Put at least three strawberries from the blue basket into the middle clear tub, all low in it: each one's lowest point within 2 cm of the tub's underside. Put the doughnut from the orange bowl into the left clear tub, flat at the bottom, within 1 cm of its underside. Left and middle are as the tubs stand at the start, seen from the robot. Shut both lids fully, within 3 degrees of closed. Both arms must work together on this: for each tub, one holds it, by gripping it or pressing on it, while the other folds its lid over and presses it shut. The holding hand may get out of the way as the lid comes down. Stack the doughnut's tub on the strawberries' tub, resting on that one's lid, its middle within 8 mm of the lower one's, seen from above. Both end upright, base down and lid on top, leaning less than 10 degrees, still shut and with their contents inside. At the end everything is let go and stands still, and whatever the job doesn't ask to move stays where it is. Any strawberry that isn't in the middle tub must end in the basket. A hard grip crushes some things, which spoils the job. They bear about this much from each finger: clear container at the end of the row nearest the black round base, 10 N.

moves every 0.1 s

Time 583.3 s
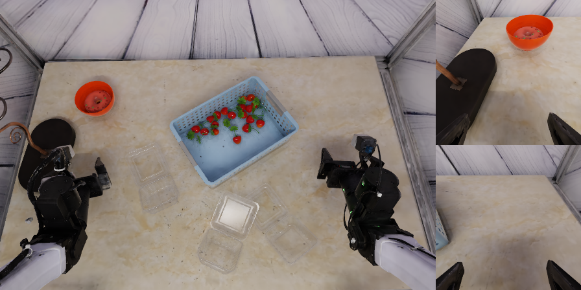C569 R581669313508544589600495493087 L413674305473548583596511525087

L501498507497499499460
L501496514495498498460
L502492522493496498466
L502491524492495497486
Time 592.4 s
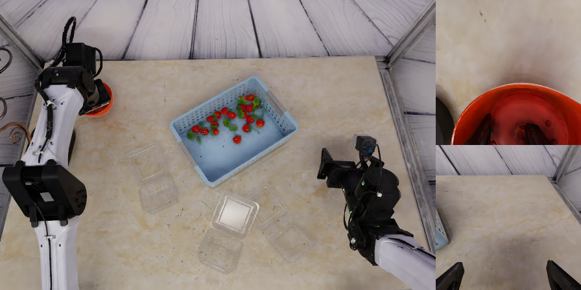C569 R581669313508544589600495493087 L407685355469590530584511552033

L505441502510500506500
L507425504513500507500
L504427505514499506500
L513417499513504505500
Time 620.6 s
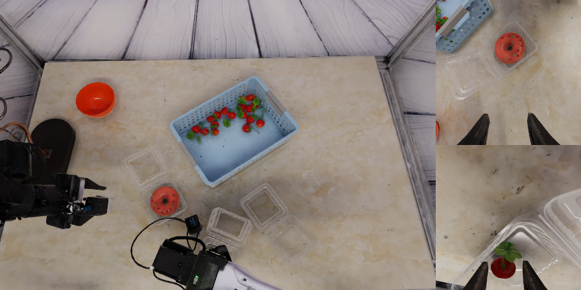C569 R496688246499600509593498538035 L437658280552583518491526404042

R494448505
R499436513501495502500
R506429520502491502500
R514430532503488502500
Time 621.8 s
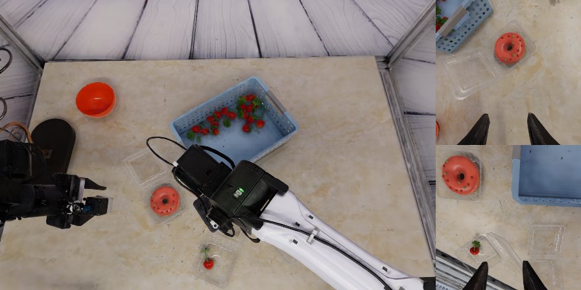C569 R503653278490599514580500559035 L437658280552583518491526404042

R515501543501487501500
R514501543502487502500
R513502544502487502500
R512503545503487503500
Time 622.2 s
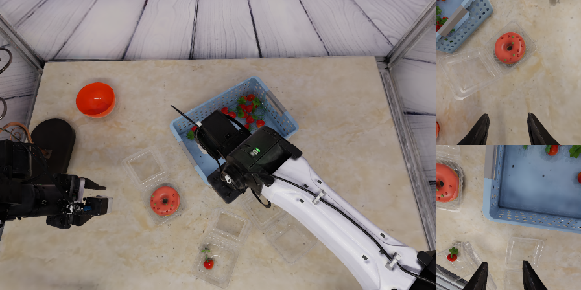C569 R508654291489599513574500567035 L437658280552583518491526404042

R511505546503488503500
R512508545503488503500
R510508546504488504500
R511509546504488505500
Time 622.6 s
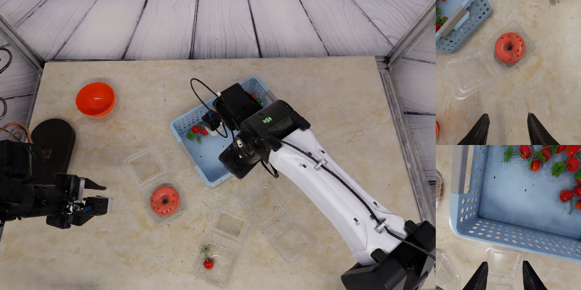C569 R513658304487598512568500574035 L437658280552583518491526404042

R511510546504488505500
R511511546504488505500
R510512546504488505500
R510512543504488504500
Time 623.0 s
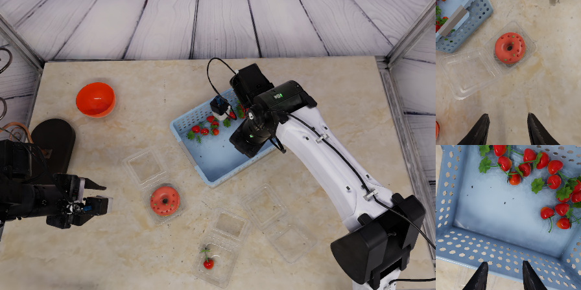C569 R517663317483598513560500580035 L437658280552583518491526404042

R509511539504489504500
R508510532503490504500
R507508525502491503500
R505504517501493503500
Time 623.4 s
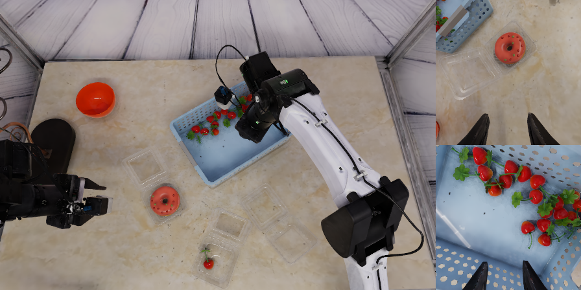C569 R520667327481597514554499584035 L437658280552583518491526404042

R505504513500495503500
R505504511500496503500
R505504512500497502500
R505505512499497502500
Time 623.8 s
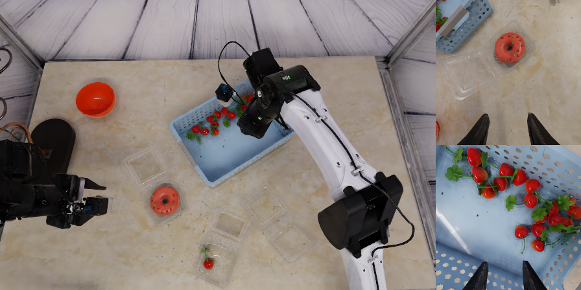C569 R520668330479597514550498586035 L437658280552583518491526404042

R505504511499498502500
R506505509499498502500
R507505507499498502500
R506504506
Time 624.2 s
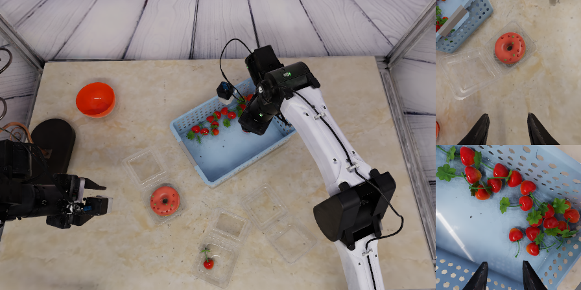C569 R521670333479597514548498588035 L437658280552583518491526404042

R504502505
R503501504
R502501504
R502501504
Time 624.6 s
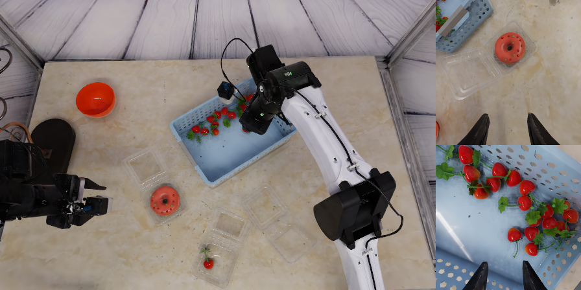C569 R522670334478597514547498588035 L437658280552583518491526404042

R502501504
R502501502
R502500501
hold
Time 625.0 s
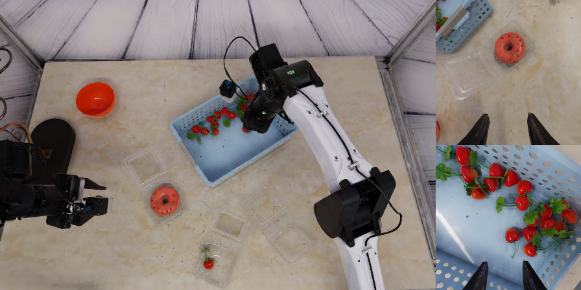C569 R522670334477596513548499588035 L437658280552583518491526404041

hold
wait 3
R499511503
R498521506499500500500
R497532509
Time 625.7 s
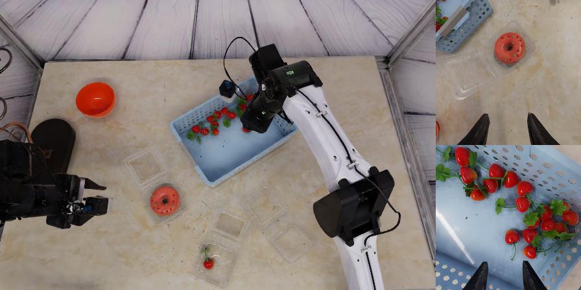C569 R522671335476596513548499588035 L437658280552583518491526404041

R497537510498500499500
R498530510
R498520509
R498512508
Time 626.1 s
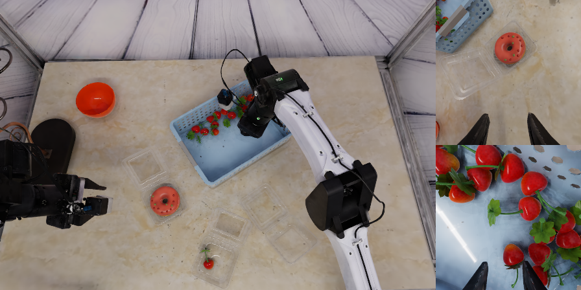C569 R521684336478597509548503588035 L437658280552583518491526404041

R498504508504500501500
R500508505
R500507504
R500508503
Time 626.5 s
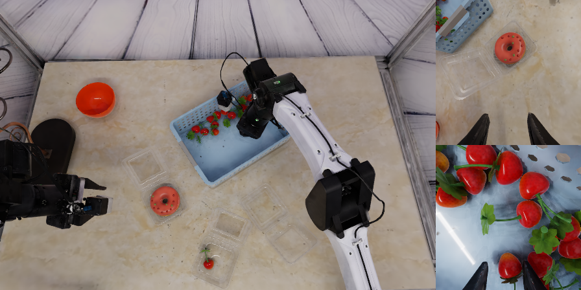C569 R521687337478597510547502588035 L437658280552583518491526404041

R500505503
R500503504
R500502504503500501500
R500504503
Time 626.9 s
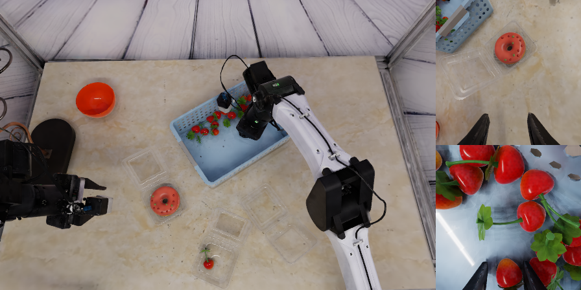C569 R521689337477597510547502588035 L437658280552583518491526404041

R501504502
R501503501
R502503500
R502503500
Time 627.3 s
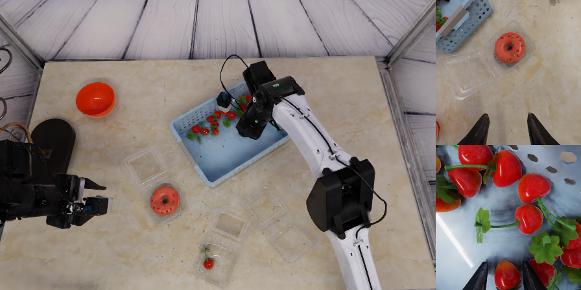C569 R521689338477597511547501588035 L437658280552583518491526404041

R502503500
R502503499
R502503500
R502503499
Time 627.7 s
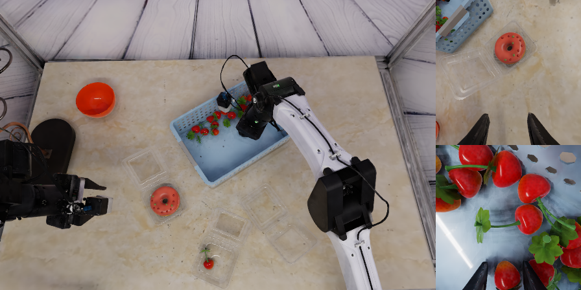C569 R521689338476596512547501588035 L437658280552583518491526404041

R502503499
R502503500
R502503499
R501503499
R502503499
R502503499499501499495
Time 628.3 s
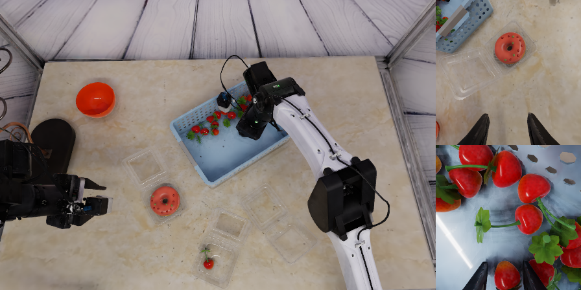C569 R521689338476596512547500588034 L437658280552583518491526404041

R502503499499501499495
R501502499499500499494
R501502498499500499494
R500502498499500499494
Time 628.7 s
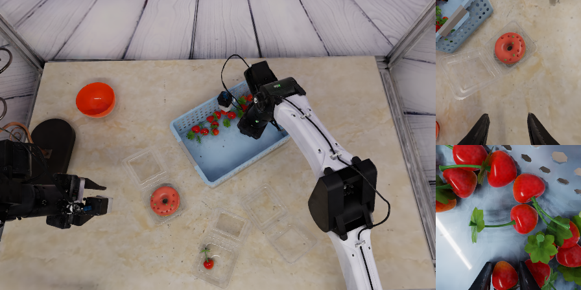C569 R521689339477596513548499588026 L437658280552583518491526404041

R499502498499500500494
R499502497499500500494
R499502497499500500494
R499502497499500500494
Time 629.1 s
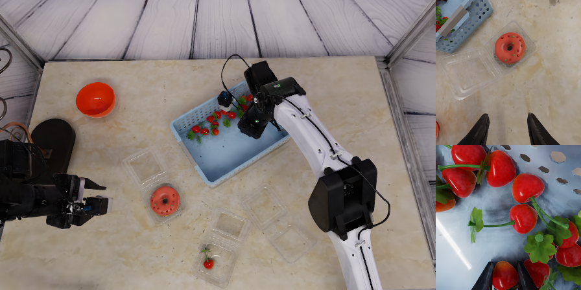C569 R521689339477596513548499588023 L437658280552583518491526404041

R499502497499500500495
R499502498499500500507
R498491499501500501500
R498479501503500502500
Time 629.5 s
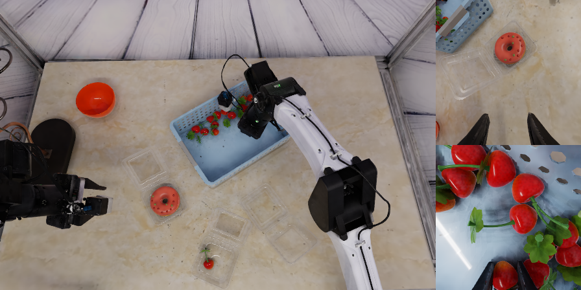C569 R521689339477596513548499588022 L437658280552583518491526404041

R497462499505499502500
R496445496507497503500
R494427484506493501500
R494428490508494502500
